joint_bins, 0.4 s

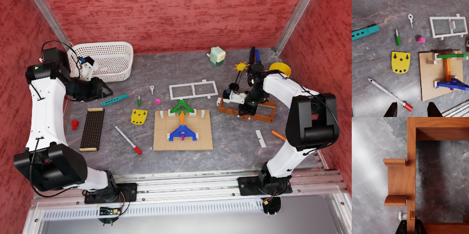R joints 3 99 67 -56 -9 -61, 307 -263 58, 4 14 -99, 90 -43 -3, 7. L joints 13 83 88 -76 31 10, 310 284 244, 37 -44 -82, -12 -90 43, 33. Camera -133 34 831, 49 0 -87, -5 -100 -2

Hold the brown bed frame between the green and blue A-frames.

128 128 128 128 128 128 0 128 128 128 128 128 128 96
